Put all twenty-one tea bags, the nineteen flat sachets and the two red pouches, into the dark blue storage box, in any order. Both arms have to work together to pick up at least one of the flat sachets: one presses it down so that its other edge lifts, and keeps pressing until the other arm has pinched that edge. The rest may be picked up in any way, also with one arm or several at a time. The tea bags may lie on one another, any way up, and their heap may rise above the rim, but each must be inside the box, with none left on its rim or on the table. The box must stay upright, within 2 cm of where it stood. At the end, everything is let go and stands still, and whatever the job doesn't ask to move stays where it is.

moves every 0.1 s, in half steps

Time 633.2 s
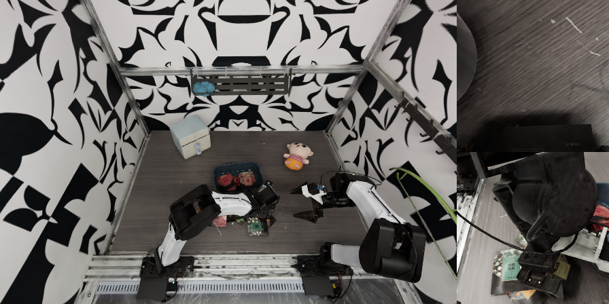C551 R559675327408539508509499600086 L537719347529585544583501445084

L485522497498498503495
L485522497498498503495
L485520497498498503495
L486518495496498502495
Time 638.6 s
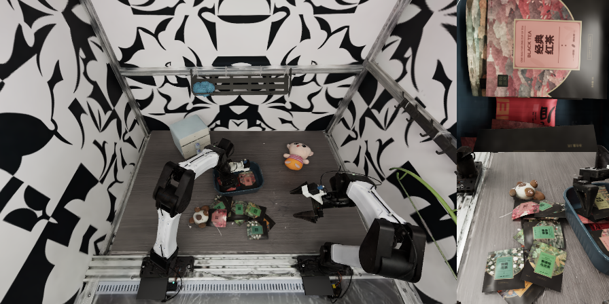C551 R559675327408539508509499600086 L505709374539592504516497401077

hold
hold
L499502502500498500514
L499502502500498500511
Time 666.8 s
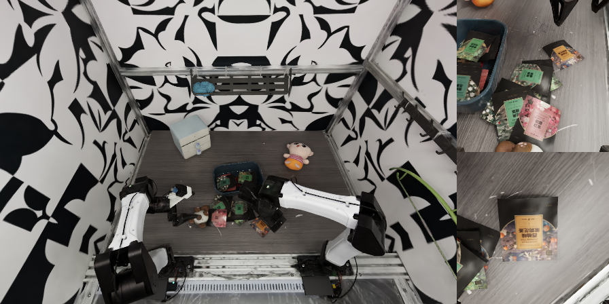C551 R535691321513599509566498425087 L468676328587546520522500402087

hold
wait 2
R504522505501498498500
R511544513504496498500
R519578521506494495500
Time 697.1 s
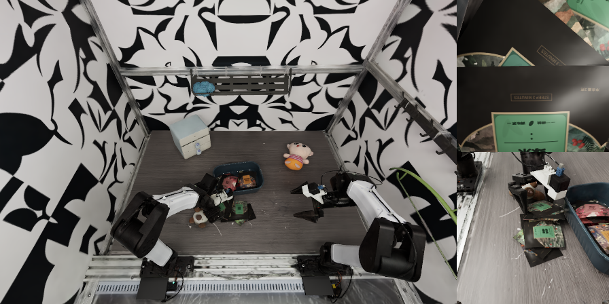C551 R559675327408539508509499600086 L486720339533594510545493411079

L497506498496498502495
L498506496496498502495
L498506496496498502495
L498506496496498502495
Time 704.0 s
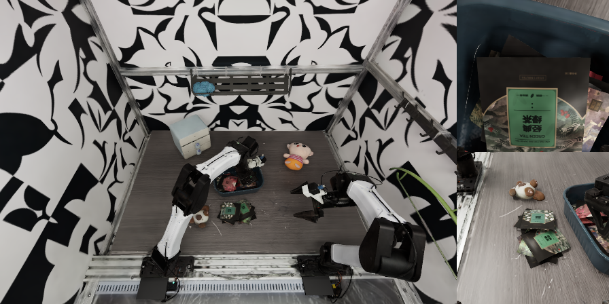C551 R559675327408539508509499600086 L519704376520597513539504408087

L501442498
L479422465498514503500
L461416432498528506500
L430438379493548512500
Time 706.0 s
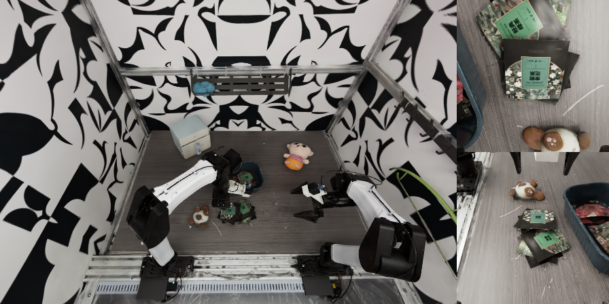C551 R559675327408539508509499600086 L496687338513599497488498401087

L503500502
L502498504
L502496504
L502496504
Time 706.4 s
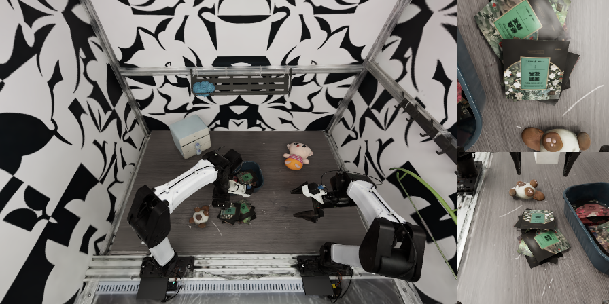C551 R559675327408539508509499600086 L496688338513599496488497401087

L502496504
hold
hold
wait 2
L523520489506502505500
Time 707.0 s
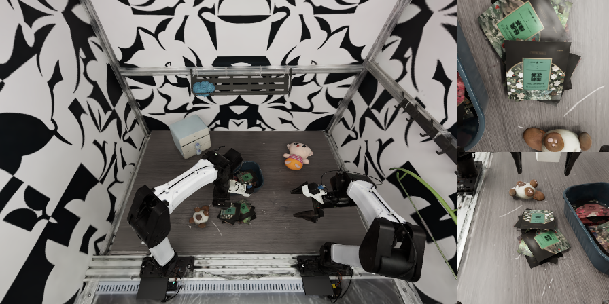C551 R559675327408539508509499600086 L497687339513599497488498401087

L548538478514506508500
L567562470519508511500
L567582472524506515500
L541588498521496513500
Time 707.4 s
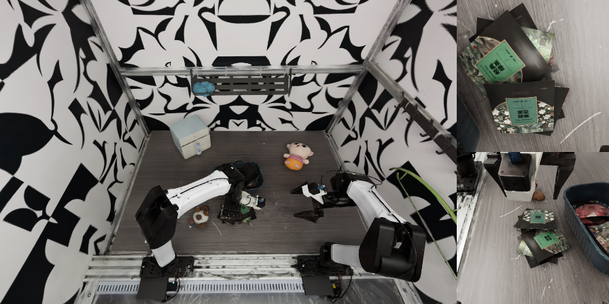C551 R559675327408539508509499600086 L508695331508600501477503403087

L520584517517492507500
L502564528513488502500
L495546531512488501500
L493534530510488500500
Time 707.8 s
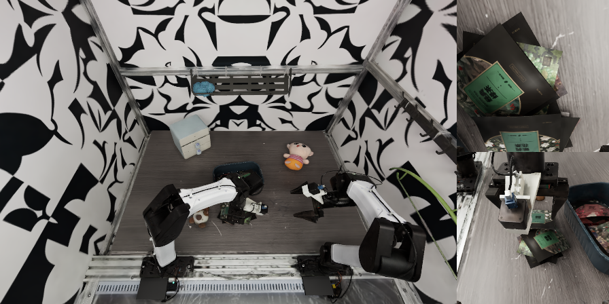C551 R559675327408539508509499600086 L510704332507600505478506403087

L490530527507490500500
L486524519506490502500
L485520514505492504500
L485514511505492504500
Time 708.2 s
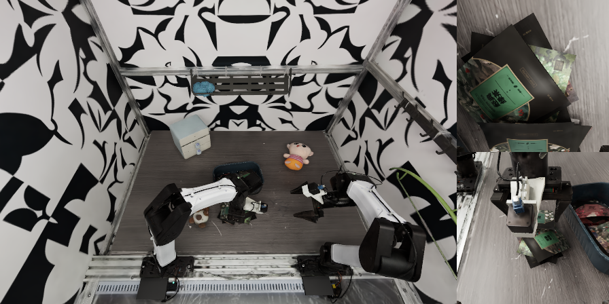C551 R559675327408539508509499600086 L510706333508599506480508402087

L485514511504494505500
L484514508504494505500
L484514508502494504500
L485512507502494504500
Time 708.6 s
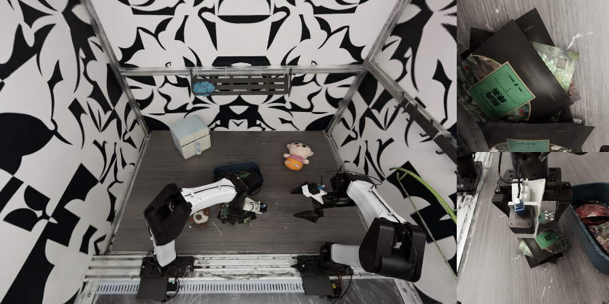C551 R559675327408539508509499600086 L510707334507599507480508402087

L490506507
L496502505
hold
hold
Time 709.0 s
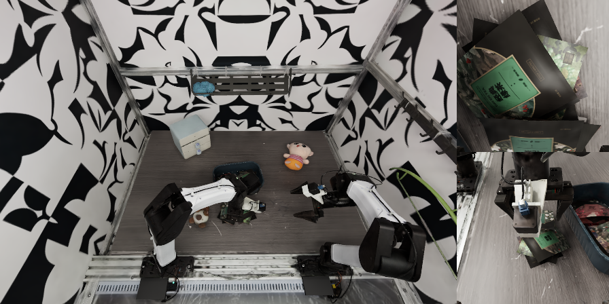C551 R559675327408539508509499600086 L509708335506599508482509402087

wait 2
L499506502
L498510503
L498514503
L500516503
L503516502
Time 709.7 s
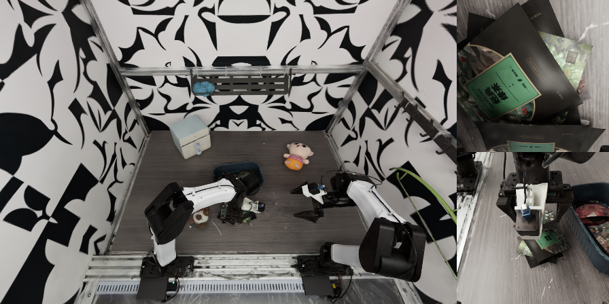C551 R559675327408539508509499600086 L508710335505600508483509402087

L505516504
L505514504
L503512502
L503512502
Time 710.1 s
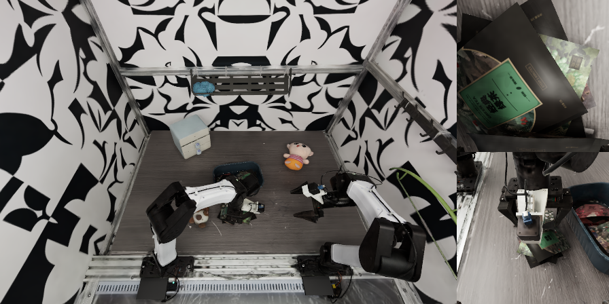C551 R559675327408539508509499600086 L508712335505600508483509402087

L503512502
L503512502
L503512502
L503512502
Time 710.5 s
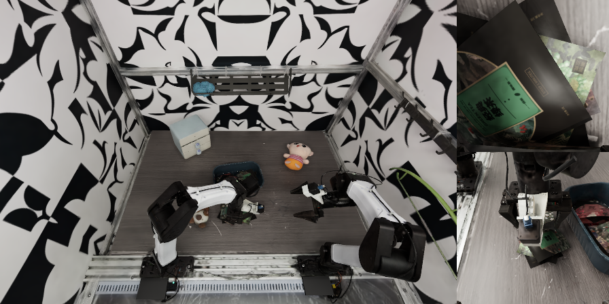C551 R559675327408539508509499600086 L508714335505600508483509402087

L502512501
L500512500
L501512498
L501508498
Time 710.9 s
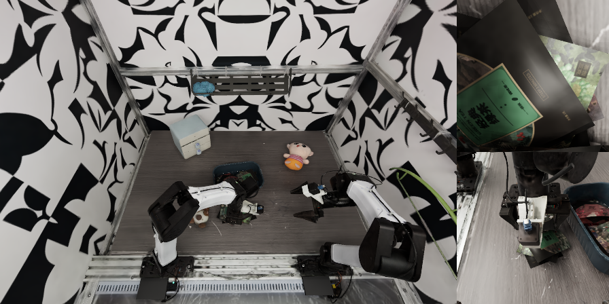C551 R559675327408539508509499600086 L507716335505600508484509402087

L503504500
L503502500500502500495
L503500500500502500495
L503500500500502500495
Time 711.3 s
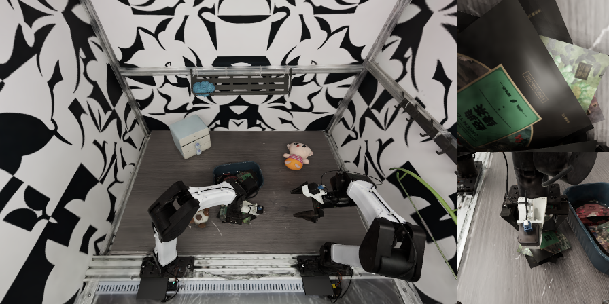C551 R559675327408539508509499600086 L507717335505600508484509402082

L503500500500502500495
L503500500500502500495
L503500500500502500495
L503498500501502498495
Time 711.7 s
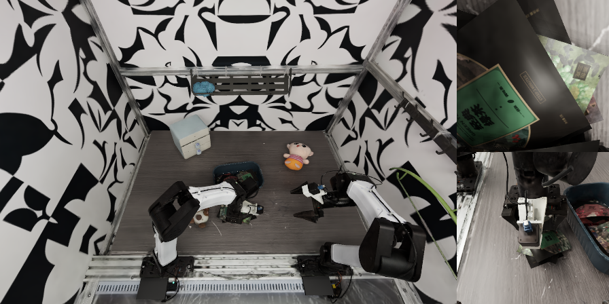C551 R559675327408539508509499600086 L507717335505600508484509402079

L503498500501502498495
L502498501501502498509
hold
hold
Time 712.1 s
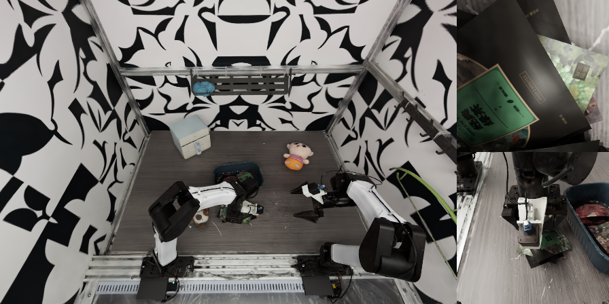C551 R559675327408539508509499600086 L507717335505600508483509402078

hold
hold
L500468490
L499438482
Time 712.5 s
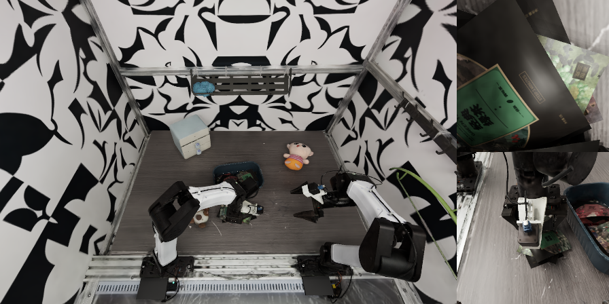C551 R559675327408539508509499600086 L507717335505600507483508402078

L499398477
L502364477
L505330486502496497500
L496316492499494502500
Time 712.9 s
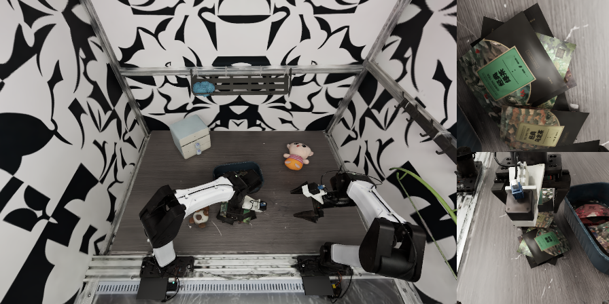C551 R559675327408539508509499600086 L509698334508599509482510402078

L487346548495490511500
L476386597490486520500
L469452644488486526500
L463500663485486531500
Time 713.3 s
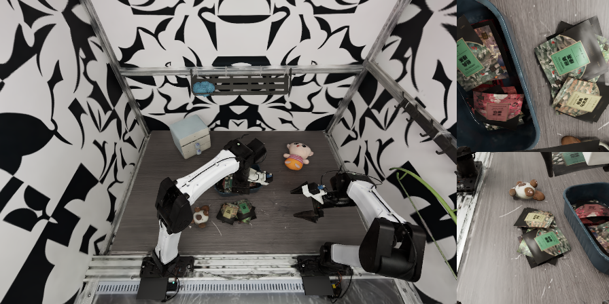C551 R559675327408539508509499600086 L513679350508599511488512401078

L466522638497492520500
L475522613510496507500
L476542560504500508500
L493562544497502508500
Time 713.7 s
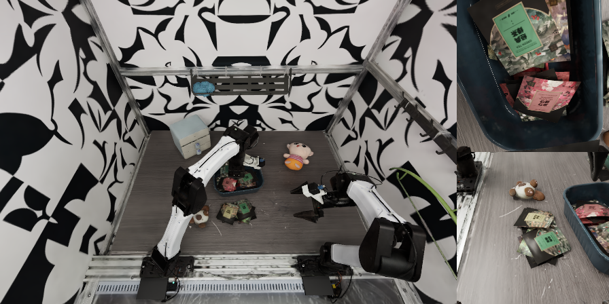C551 R559675327408539508509499600086 L508684371499599512494512401078

L501590526488504513500
L502604514481502516500
L502580507487502511500
L502552507
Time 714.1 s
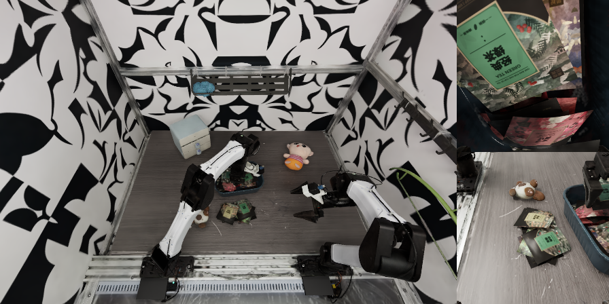C551 R559675327408539508509499600086 L508701373491600502491501400078

L502518507
L499506504
L499496504
L498494503
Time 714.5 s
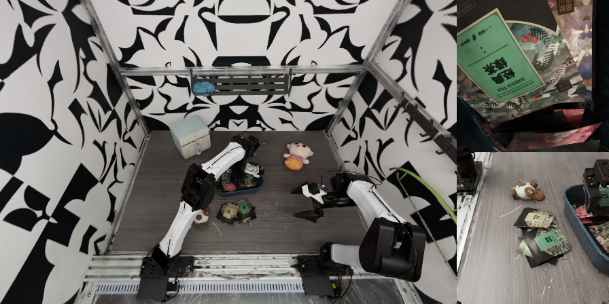C551 R559675327408539508509499600086 L509704374492600503490502400078

L497494500
L496492499
L496492499
L496494499
L496494499
L497494500
L496494499
L498494499
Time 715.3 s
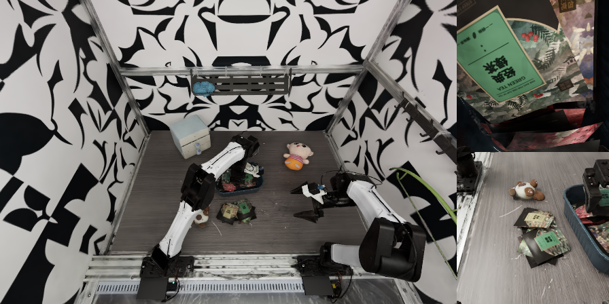C551 R559675327408539508509499600086 L508704374492600503490502400078

L498494499
L500494500
L500494500
L502494501
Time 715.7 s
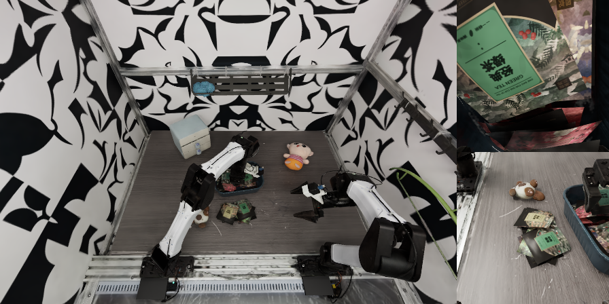C551 R559675327408539508509499600086 L508704374491600502491501400078

L502494501
L502494501
L502494501
L502494501
L502494501
L502496501
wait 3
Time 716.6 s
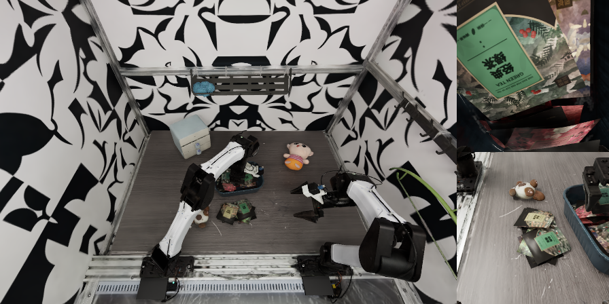C551 R559675327408539508509499600086 L508704374491600502491502400078

L502500501501498498514
L502500501501500498509
L502500501501500498506
hold
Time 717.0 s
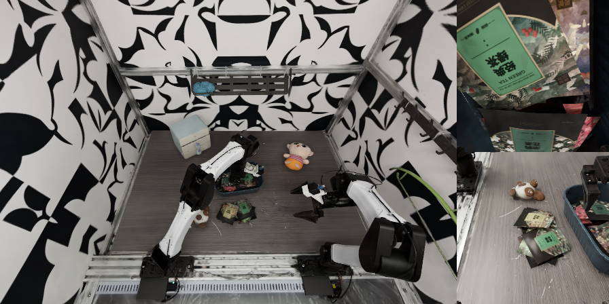C551 R559675327408539508509499600086 L508703374492600503491503400087

L500506500
L500508500
L500472497503500500500
L499434494505500496500
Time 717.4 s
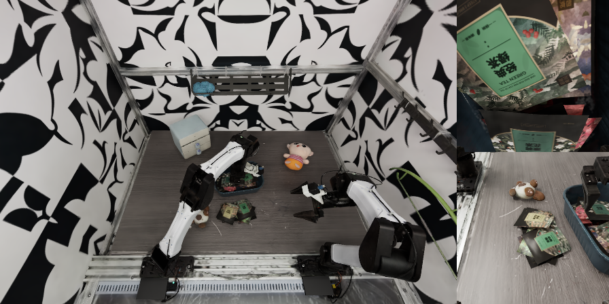C551 R559675327408539508509499600086 L508703374492600503491503400087

L493422465506474495500
L486418438506448492500
L475442398505418489500
L477470379503398485500
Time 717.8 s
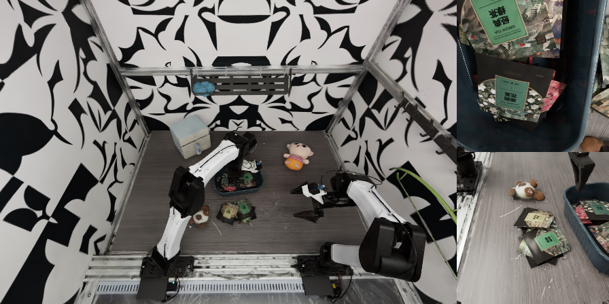C551 R559675327408539508509499600086 L503690364494600506515507401087

L486490371505386479500
L496494380510380475500
L499494390511378471500
L501492397510378470500
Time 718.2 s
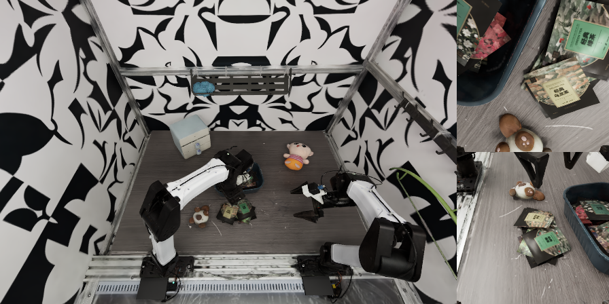C551 R559675327408539508509499600086 L497688342499600508564507423087

L504494416507394473500
L506496435504410478500
L509502467501438486500
L511508488499462492500
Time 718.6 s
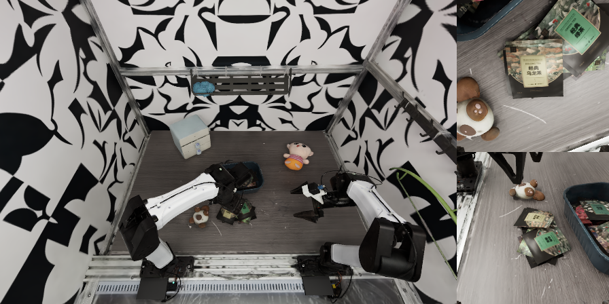C551 R559675327408539508509499600086 L496686331505599512588501453087

L511510498498478496500
L508512499498490499500
L507512498497494500500
L507512498
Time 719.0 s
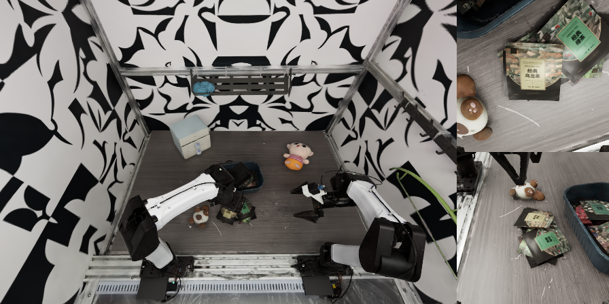C551 R559675327408539508509499600086 L497686331506599513591500460087

L507510498
L505510496
L504510498
L501508498
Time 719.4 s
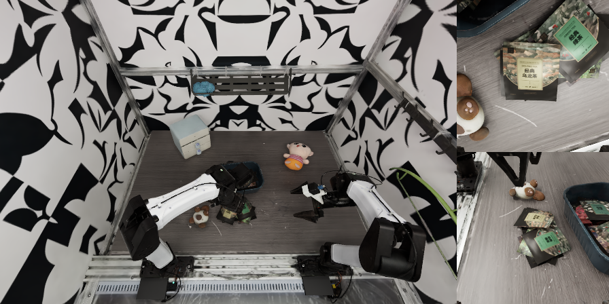C551 R559675327408539508509499600086 L497686331506599512592500460087

L500506500
hold
hold
hold
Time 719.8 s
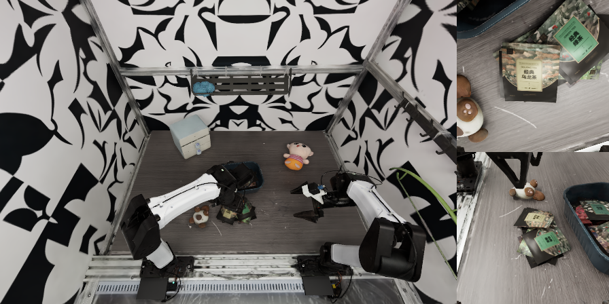C551 R559675327408539508509499600086 L498687331505599512592500460087

hold
L496524502505500494500
L495548504511500488500
L490578507518500479500
L499580519529498467500
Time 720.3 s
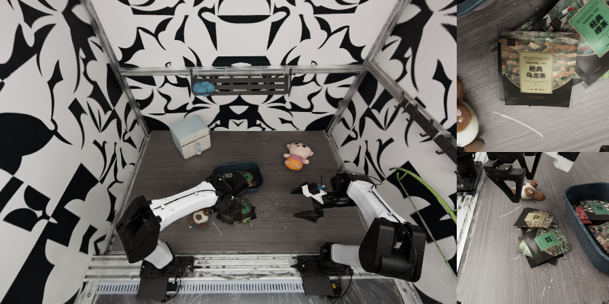C551 R559675327408539508509499600086 L494699328506599512592500460087

L512562531533498462500
L522542541532498464500
L536514546528500468500
L537502537520502475500
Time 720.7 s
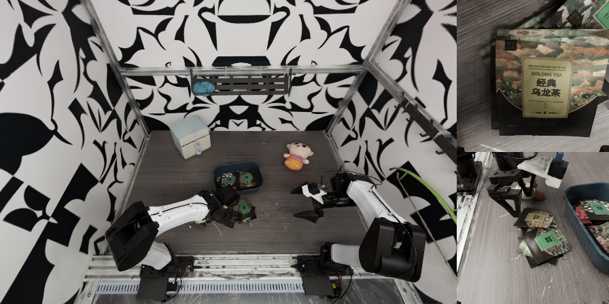C551 R559675327408539508509499600086 L493711328515597520592494461087

L533494526516502482500
L526498519512504487500
L516498512509502491500
L509496511506502495500
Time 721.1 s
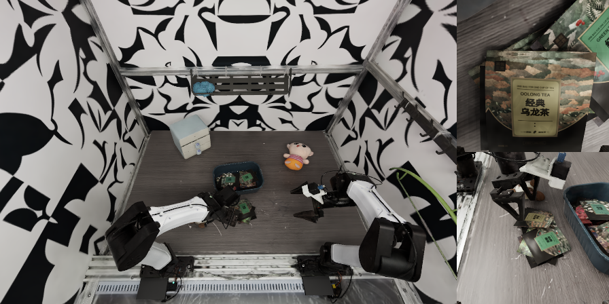C551 R559675327408539508509499600086 L495711330520595524591491460087

L507494510505502496500
L506494509505502496500
L504494508
L504494508
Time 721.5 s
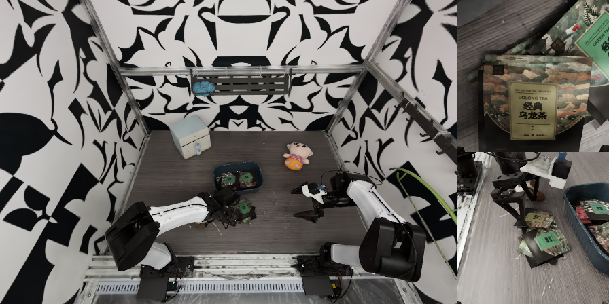C551 R559675327408539508509499600086 L496711331521594525591490460087

L502496507
L502496504
L500496503
hold
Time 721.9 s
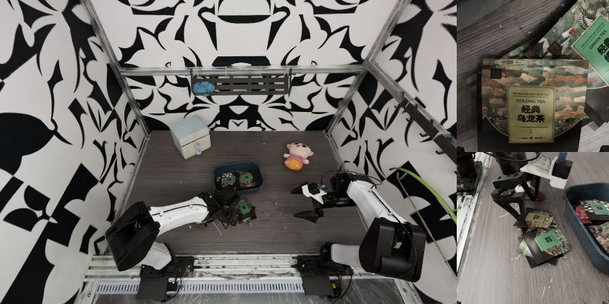C551 R559675327408539508509499600086 L496711331522594526591490459087

hold
hold
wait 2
L499502504
L500510507
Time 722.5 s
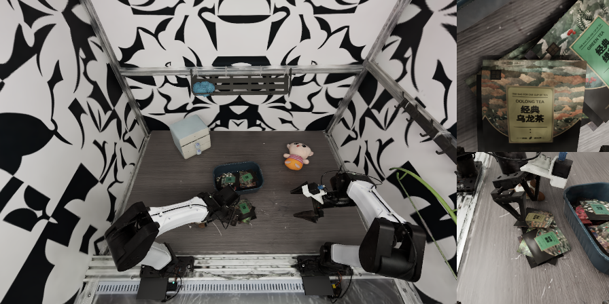C551 R559675327408539508509499600086 L496711331522594526591490459087

L500516507
L501520506
L499524504
L499528502
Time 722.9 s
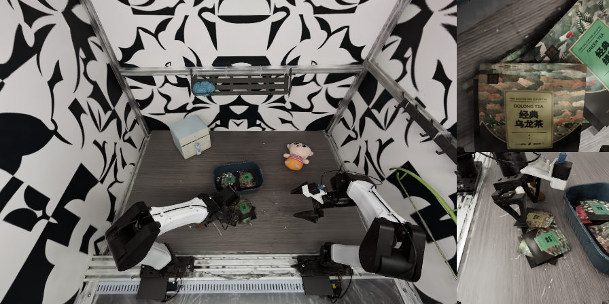C551 R559675327408539508509499600086 L497712331524593527590489458087

L499528502
L499526502
L500524503
L500526503
